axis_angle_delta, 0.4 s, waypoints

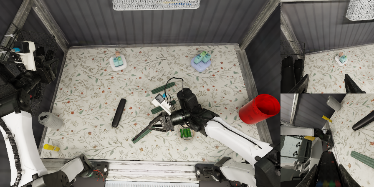R 174 -4 180, -22 93 -28, 54 -12 -83, 35. L 371 385 380, 93 -20 -32, -21 -98 -2, 58. Camera -1 -3 868, 42 7 -90, 2 -100 -6

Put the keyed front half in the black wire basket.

right position: 1.0 -0.3 5.5; rotation: 0.09 -0.99 0.11 15.4; gripper: 0.0
left position: -3.7 -6.1 -1.7; rotation: -0.44 -0.16 -0.88 16.0; gripper: 5.8
